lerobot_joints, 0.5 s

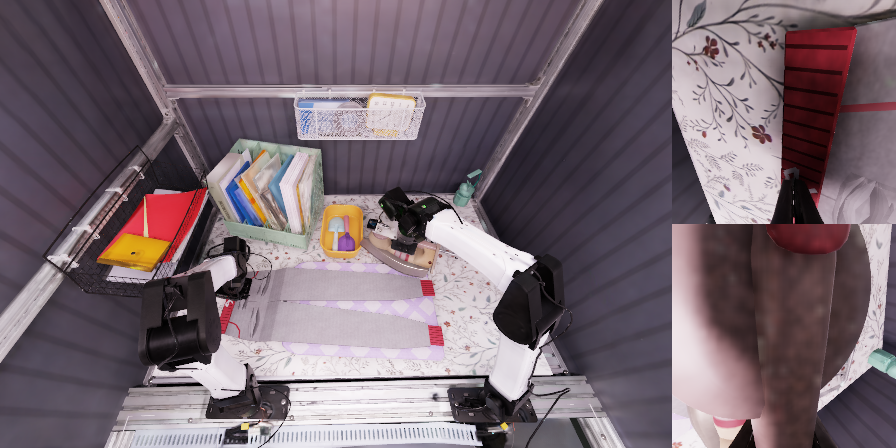R joints 32 113 101 -63 23 -39, 406 -129 162, 41 -20 -89, 82 -34 46, 24. L joints 12 97 52 -37 -23 16, 278 428 28, 2 40 -92, -3 -92 -40, 0. Camera -44 80 798, 63 1 -78, 1 -100 0
{"right_j1.pos": 32.1, "right_j2.pos": 112.5, "right_j3.pos": 101.4, "right_j4.pos": -62.7, "right_j5.pos": 23.4, "right_j6.pos": -38.7, "right_grip.pos": 28, "left_j1.pos": 12.0, "left_j2.pos": 97.3, "left_j3.pos": 52.0, "left_j4.pos": -36.9, "left_j5.pos": -23.0, "left_j6.pos": 15.7, "left_grip.pos": 0}

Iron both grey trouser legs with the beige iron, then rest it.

{"right_j1.pos": 13.7, "right_j2.pos": 118.0, "right_j3.pos": 109.0, "right_j4.pos": -56.1, "right_j5.pos": 17.5, "right_j6.pos": -58.7, "right_grip.pos": 0, "left_j1.pos": 11.8, "left_j2.pos": 97.2, "left_j3.pos": 50.0, "left_j4.pos": -36.9, "left_j5.pos": -21.9, "left_j6.pos": 15.3, "left_grip.pos": 0}
